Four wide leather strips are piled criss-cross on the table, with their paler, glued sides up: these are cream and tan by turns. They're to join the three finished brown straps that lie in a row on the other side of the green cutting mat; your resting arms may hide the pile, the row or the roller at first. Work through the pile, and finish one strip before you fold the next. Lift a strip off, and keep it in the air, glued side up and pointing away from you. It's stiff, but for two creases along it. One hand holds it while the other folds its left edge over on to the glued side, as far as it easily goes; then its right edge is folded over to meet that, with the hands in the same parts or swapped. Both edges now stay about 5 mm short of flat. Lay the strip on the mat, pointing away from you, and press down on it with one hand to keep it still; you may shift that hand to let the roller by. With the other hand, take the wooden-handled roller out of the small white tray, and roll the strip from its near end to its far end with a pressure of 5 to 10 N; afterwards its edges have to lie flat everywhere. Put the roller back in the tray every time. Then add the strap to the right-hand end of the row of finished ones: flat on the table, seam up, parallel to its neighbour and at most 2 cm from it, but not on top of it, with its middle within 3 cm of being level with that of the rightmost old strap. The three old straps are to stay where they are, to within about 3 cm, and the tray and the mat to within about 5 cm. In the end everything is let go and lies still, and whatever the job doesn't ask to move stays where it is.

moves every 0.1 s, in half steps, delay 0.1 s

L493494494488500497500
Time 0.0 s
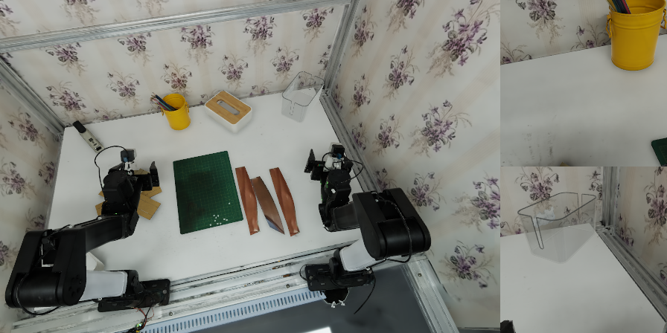C560 R567685371507516598600503493089 L410686361486532594598514510089

L487488487479498495500
L480476481465498492500
L474468478458498488500
L476482470446500486500
L481502457436500484500
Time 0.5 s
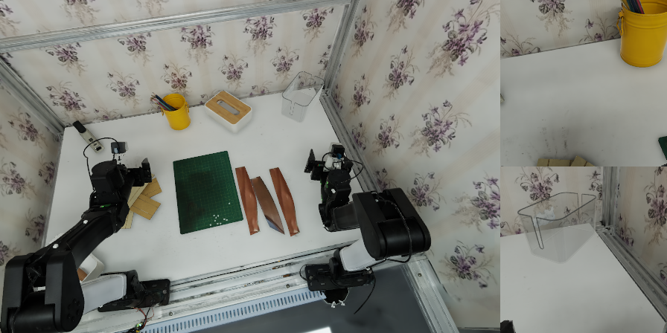C560 R567685371507516598600503493089 L405678360483545588598513512089

L485516447430502482500
L485514441430502482500
L485510441430502482500
L485510439430502482500
L487508438430502482500
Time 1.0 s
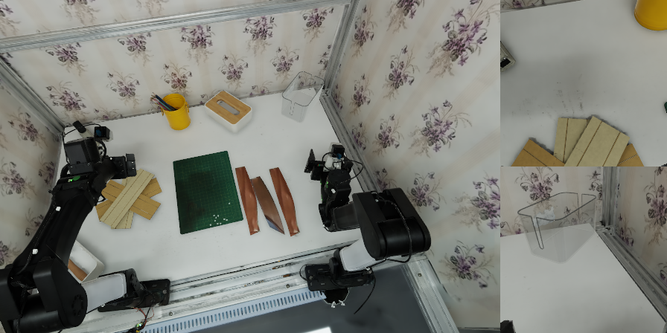C560 R567685371507516598600503493089 L398674356486573567599508512089

L488504436432502483500
L488498434433502481500
L488496434433502481500
L492496435438502482500
L498496436442502483500
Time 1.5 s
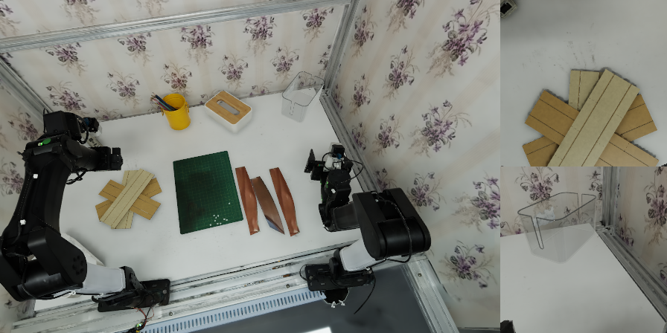C560 R567685371507516598600503493089 L392670351491592538599505511089

L507502442458502486500
L511504453472502490500
L511506461481502492500
L508502475487502495500
L506500483491502496500
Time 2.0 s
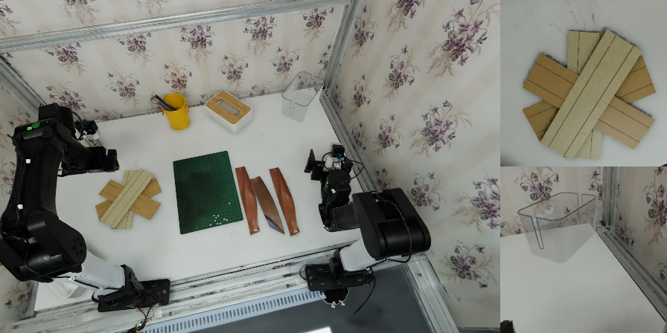C560 R567685371507516598600503493089 L392670345496597523599502510089

L505498489495502497500
L504498493
L501500496
hold
hold
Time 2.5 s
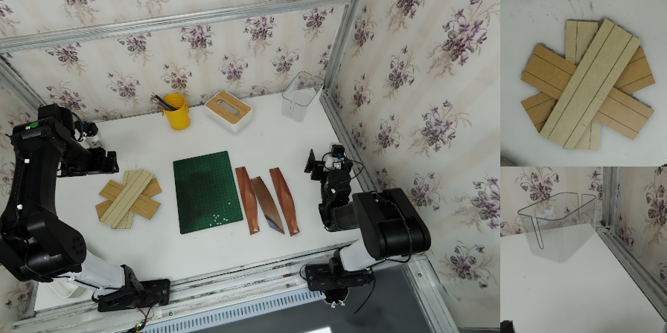C560 R567685371507516598600503493089 L392670344497598520600501509089

hold
hold
hold
hold
L502516500496508501500
L502532500494516501500
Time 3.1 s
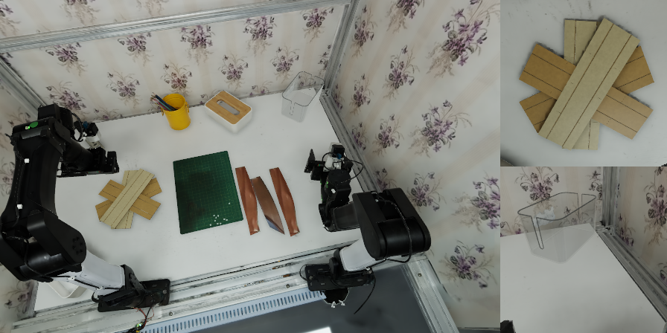C560 R567685371507516598600503493089 L393670344498598520600501509089

L504560499487528501500
L505582495483538502500
L508598494481546504500
L505602495483550504500
L504598499485552505500
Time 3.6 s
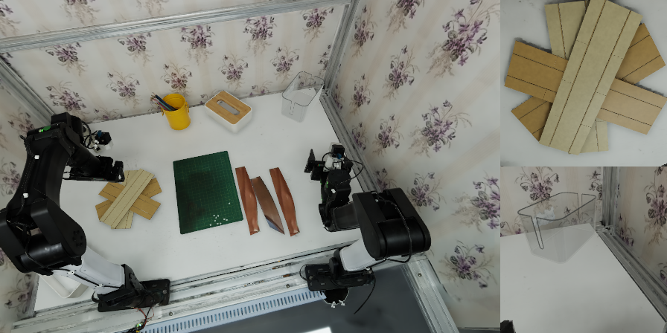C560 R567685371507516598600503493089 L393684342502600509599499488089

L504594501484554507500
L504582501486548507500
L503570497488542508500
L501544496492528506500
L499524496497518505500
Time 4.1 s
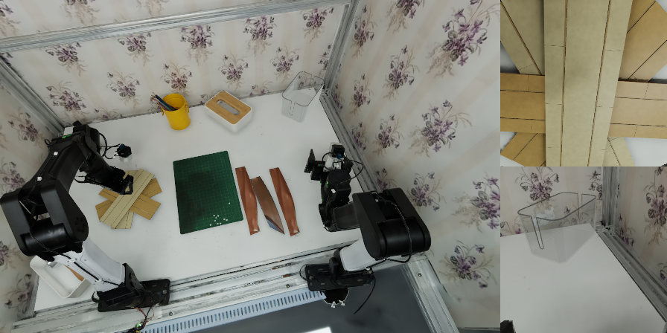C560 R567685371507516598600503493089 L394698343502600501593498463089

L499514494497510505500
L502512490497506503500
L503512488495504503500
L503512486495504503500
L504508491
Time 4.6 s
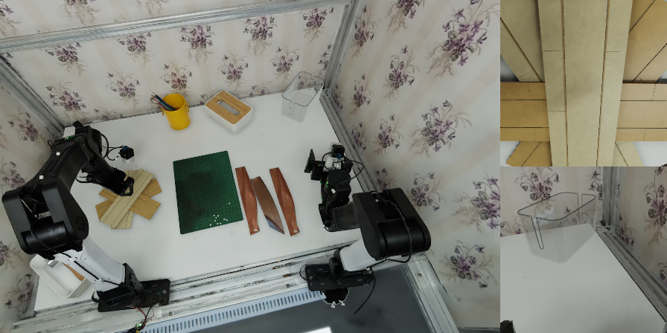C560 R567685371507516598600503493089 L394700343501600501591500459089

L503504495
hold
hold
hold
hold
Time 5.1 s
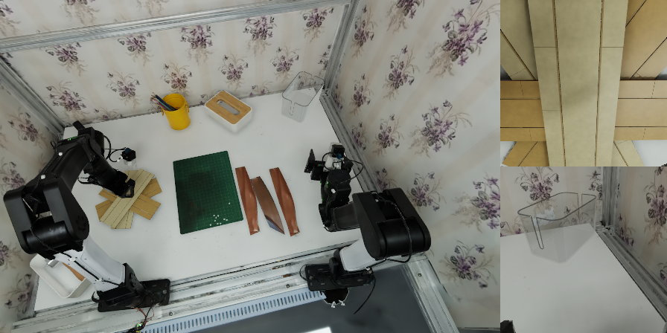C560 R567685371507516598600503493089 L394701342500600500591500458089

R484500496494494507500 L500514500
R469502491490488516500 L500528502
R450500487484480527492 L499550504
R434504485478474534492 L498564510
R424512483471470539490 L496564509
R422516484468468540494 L495554511
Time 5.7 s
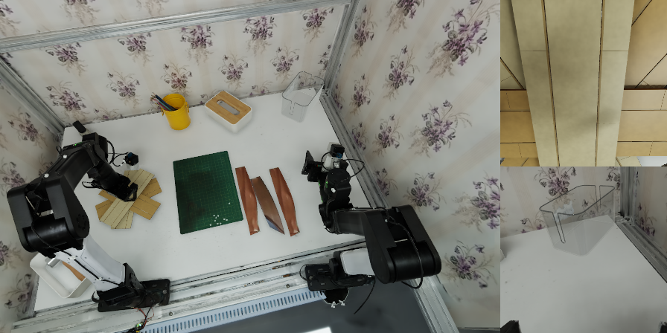C560 R560684369494523597599517503079 L395709341500600499591499458089

R420518482467468540492 L495536513
R420518480466468542495 L495526513
R418512480466468542493 L498522508
R418506482468468542495 L499522504
R416500481470468542492 L500518502
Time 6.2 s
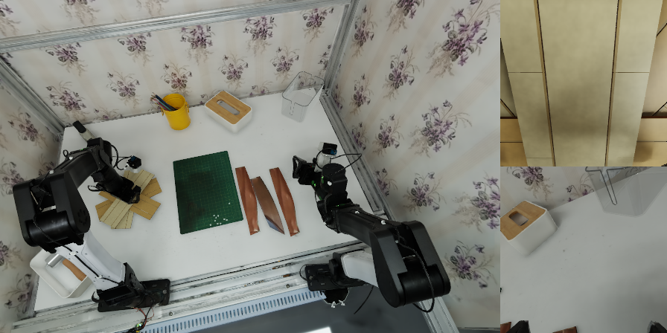C560 R546688365468537588590542515068 L394713343500600501591501458089

R417498479472468543494 L500514500
R417496479472466543492 L500512500
R417498479472466543495 L500510498
R415494479472466543492 L500510498
R415490479474466543494 L500510498
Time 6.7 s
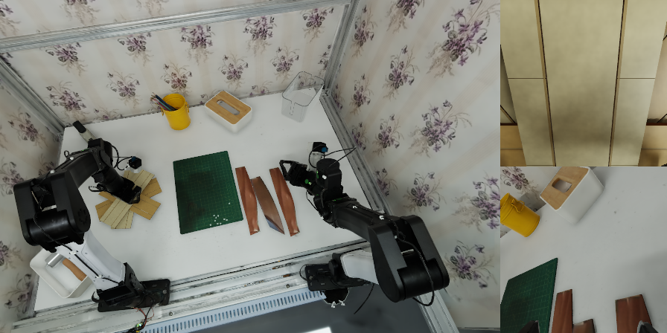C560 R532690361443540572572566519056 L394714343500600501591501458089

R414482481476466544492 L500508498
R415476485478468544495 L500504498
R415472485480468545493
R415470485482468545495
R417468486483468547492
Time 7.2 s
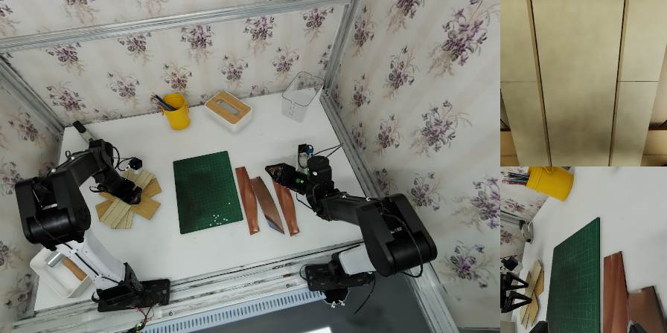C560 R517692356423537552550585515044 L394715343500600500591500458089

R417466486483468547494
R417462486485468548492
R417458486485468548495
R419456486487468548492
R422458484485468548494
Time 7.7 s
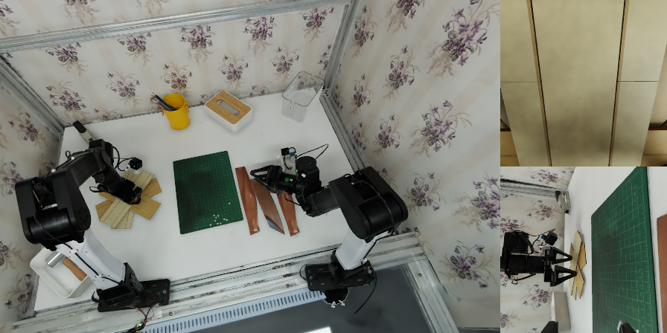C560 R503693352408522531524597504032 L394715343500600500591500458089

R430458484488470544494
R438458484491474541500
R459458489497482530500
R477462493503490521500
R490468498507494514500
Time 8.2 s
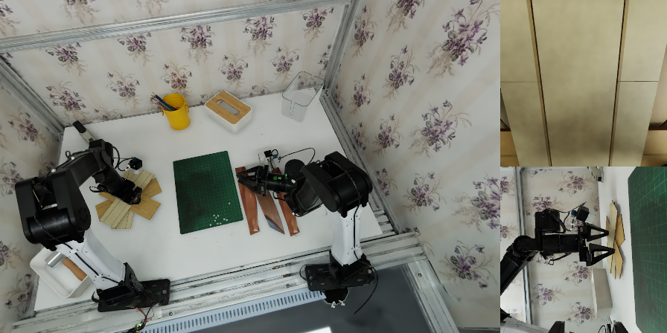C560 R493691350402505517504600495027 L394715343500600500591500458089

R492480500506496508500
R494490501505498505500
R493494503
R494496501
R496498501
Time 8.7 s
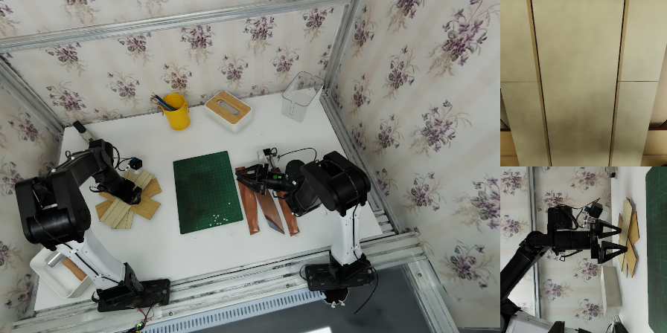C560 R492688350401501516501600498027 L394715343500600500591500458089

hold
hold
hold
L500502500
L500506500
L500504500
L500504500
L500504500
L500504500
L500504500
L500504500
L500504500
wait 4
L500504500500502500495
L500504498500502500495
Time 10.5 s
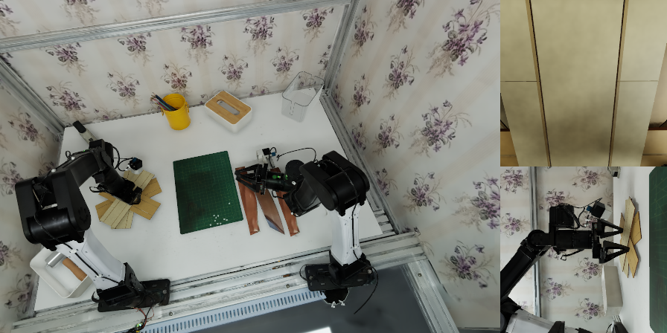C560 R492688350401501516500600498027 L394715343500600500591500458088

L500504498498500500493
L500504498498500500493
L500504498498500500493
L500504498498500500493
L500504498498500500493
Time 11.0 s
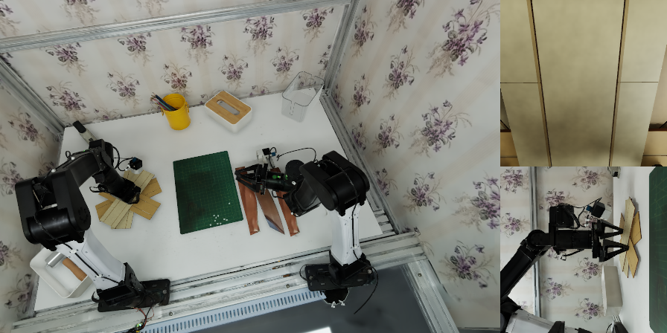C560 R492688350401501516500600499027 L394715343500600501591500458076

L500504500500500500493
L500504498498500500493
L498504498498500500493
L498504498498500500493
L500504498498502500493
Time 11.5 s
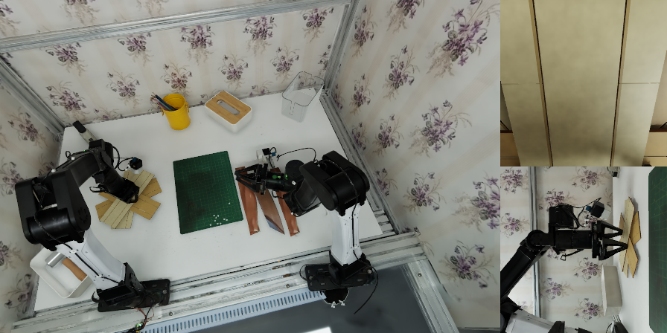C560 R492688350401501516501600498027 L394715343500600501591500458067

L500504498498502500495
L500504498498502500495
L500502498498500500506
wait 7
L500486498
L498470498
L512442501498496500500
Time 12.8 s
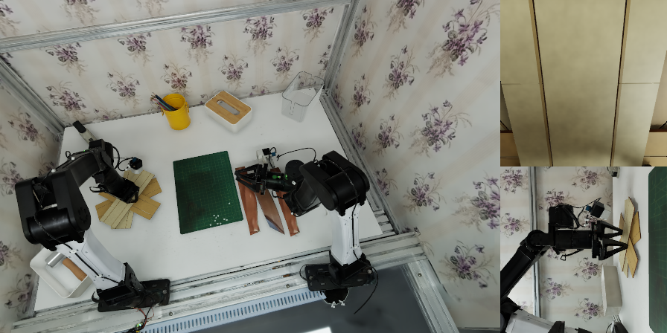C560 R492688350401501516501600498027 L394715343500600500591500458067

L524416503500494500500
L548386513503486503500
L570362518505478503500
L598362518505470503500
L615378516506464501500
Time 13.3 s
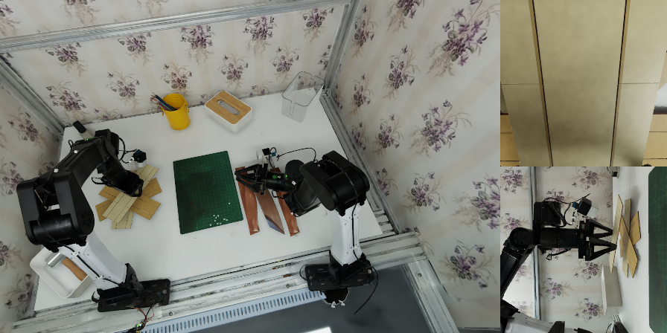C560 R492688350401501516501600498027 L405701347500600499592500461067

L632414507502460500500
L638438504500458500500
L639450509502456500500
L638458517502454500500
L637468520502452500500
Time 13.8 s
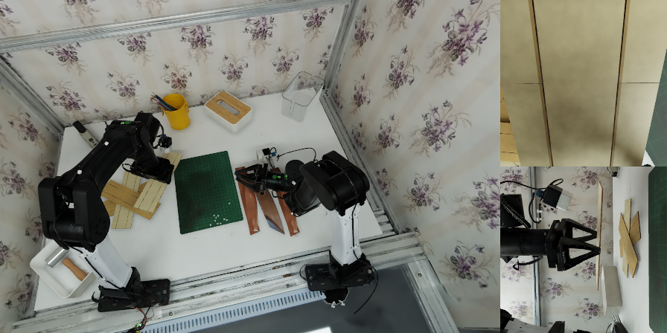C560 R492688350401501516501600498027 L434692350499600500597501475067

L637470520502452500500
L637468519502454498500
L635466518502454498500
L622466515502458498500
L606468512500460500500
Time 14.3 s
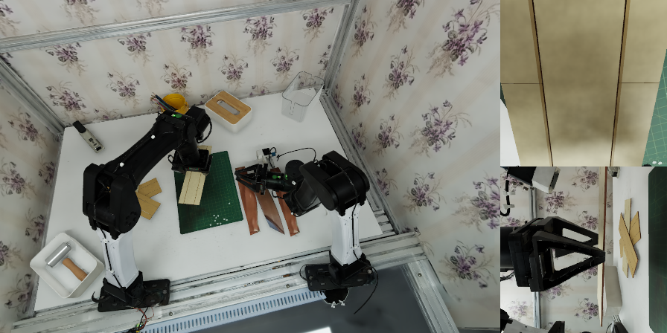C560 R492688350401501516501600498027 L464692356500600501600501494067

L577470503500466500500
L555470500498472502500
L526472492498478502500
L508472494500484502500
L496476489500490502500
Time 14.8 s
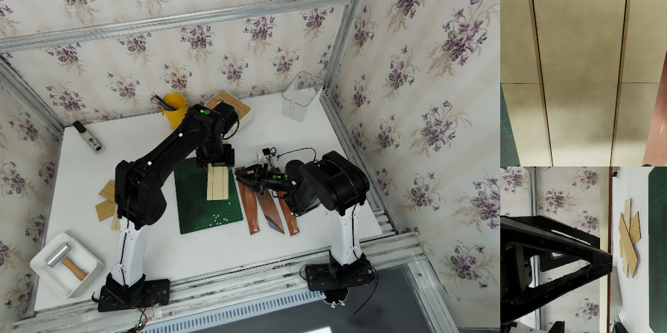C560 R492688350401501516501600498027 L476691357500600500600500507067

L497474493500492500500
L499474496502494498500
L498474498
L500478498
L500478500
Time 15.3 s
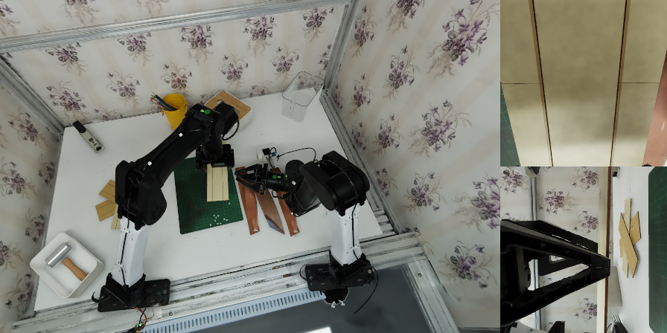C560 R492688350401501516501600498027 L476690356499600499600501510067

L500482500
L500484500
L500486500
L500488500
L500488500
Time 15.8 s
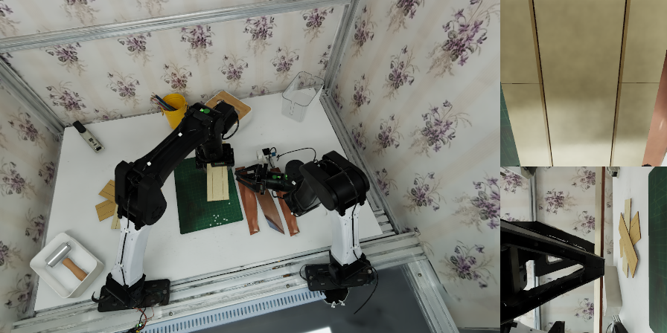C560 R492688350401501516501600498027 L476689356499600499599501510067

L500492500
hold
hold
L500504500
L500504500
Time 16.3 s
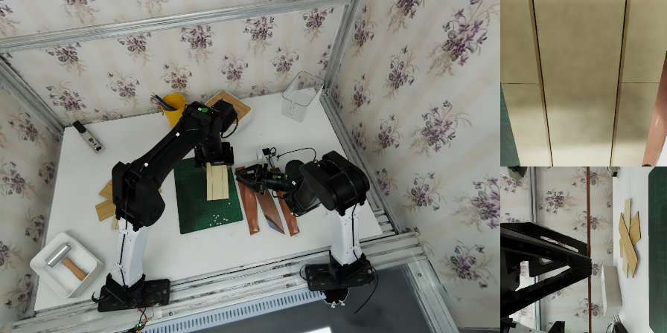C560 R492688350401501516501600498027 L476687356500600501599500510067

L500504500
L500504500
L500504500
L500504500
L500504500
L500504500
L500504500
R486500499 L500504500
R472500498 L500504500
R450500495 L500504500
R437502498 L500504500
R440504503
R451506507498508498500
R475508513498508498500
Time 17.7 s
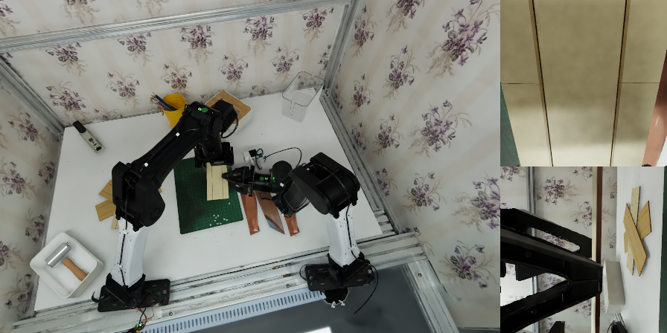C560 R480687347401500511500600500027 L476687356500600501599500510066

R491506514498508498500
R501506515498508498500
R502504511498506498500
R502502511
R500500508
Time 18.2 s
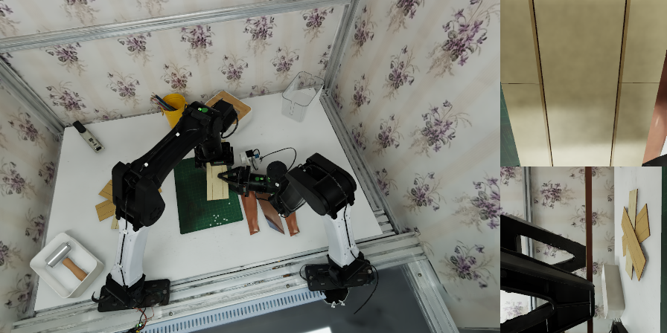C560 R478688347401502513501600498027 L476687356500600501599500510066

R500498508
R501496506
R501496504
hold
hold
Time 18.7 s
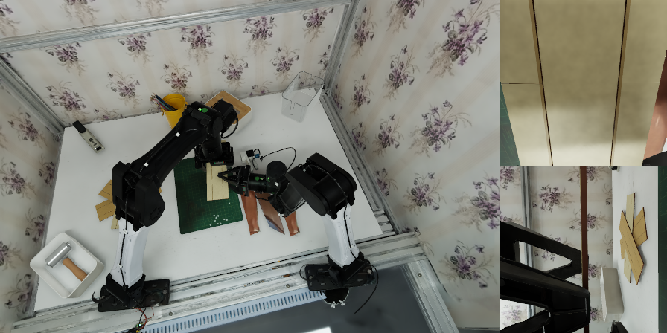C560 R478689348401502515502600498027 L476688356500600501599500510066

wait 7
R500498498502500502473
R500498498502500502473
R500498498502500502491
hold
hold
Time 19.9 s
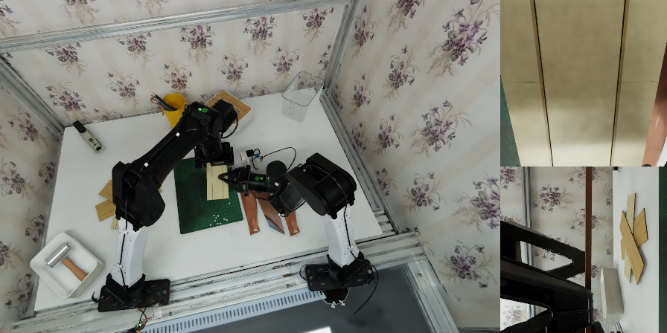C560 R478689348401502515502600498002 L476688356500600501599500510067

hold
hold
hold
hold
hold
hold
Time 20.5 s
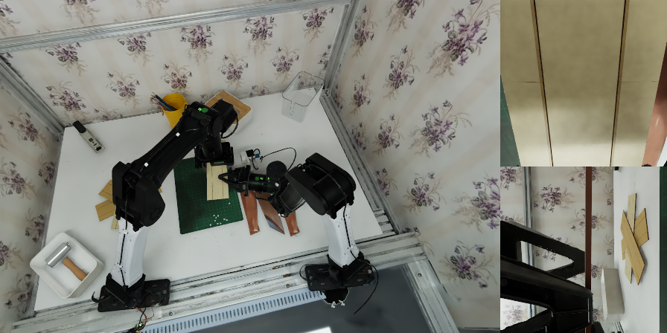C560 R478689348401501515501600499002 L476688356500600501599500510067

hold
L500502500500500502522
L500502498500500502522
L500500500500500500514
R500508500 L500496500
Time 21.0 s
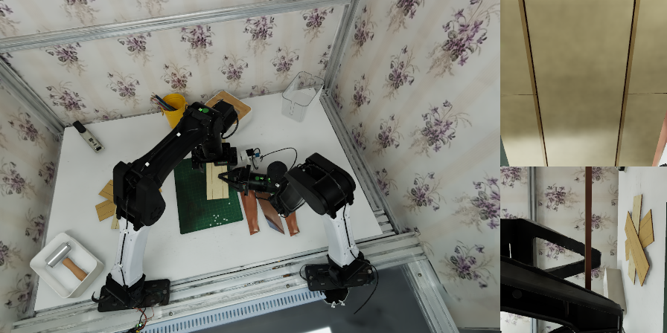C560 R478687348401499515499600501002 L476688356500600500599500510088

R500510500495500495499 L500494500
R500510500495500495499 L500494500
R500510500495500495499 L500488500503500495500
R500506500 L500482500503498488500
L498482500508496473500
